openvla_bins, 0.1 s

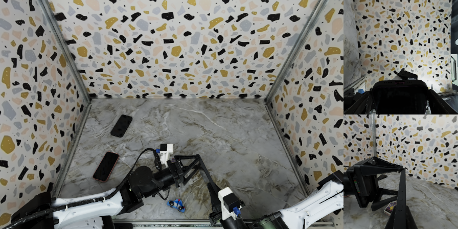R 124 222 587, -40 -71 58, 91 -36 19, 9. L 79 168 649, 91 -38 19, -8 -60 -80, 74. Camera 889, 1 -65 -76

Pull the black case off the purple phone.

128 128 128 128 128 128 0 128 128 128 128 128 128 175
